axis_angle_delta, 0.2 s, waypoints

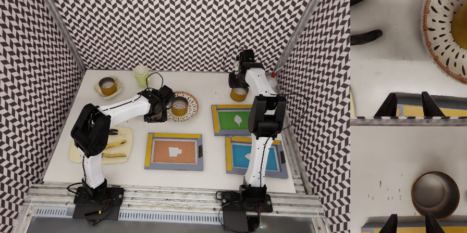R 547 -299 122, 48 1 -88, 2 -100 0, 32. L 350 92 84, 36 9 -93, 12 -99 -5, 28. Camera -191 -28 926, 55 3 -84, 4 -100 -1

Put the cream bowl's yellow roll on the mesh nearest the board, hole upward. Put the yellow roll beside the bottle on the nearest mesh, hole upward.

right position: 0.4 -0.4 -1.3; rotation: 0.00 0.43 -0.90 1.4; gripper: 3.3
left position: 2.5 3.4 1.2; rotation: -0.41 -0.83 -0.38 3.7; gripper: 2.8
